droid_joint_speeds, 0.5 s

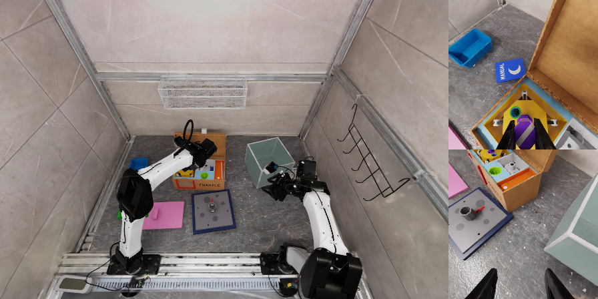R joints -11 64 50 -48 -43 -51, 267 -242 200, 47 60 -65, 79 -62 -1, 50. L joints -37 118 104 -65 -47 -75, 417 138 180, 54 50 -67, 67 -74 -2, 19. Camera -131 -48 905, 65 -1 -76, 0 -100 1

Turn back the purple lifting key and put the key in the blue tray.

[0.00, 0.00, 0.00, 0.00, 0.00, 0.00, 0.47, 0.00, 0.01, 0.05, -0.05, 0.00, 0.00, 1.00]
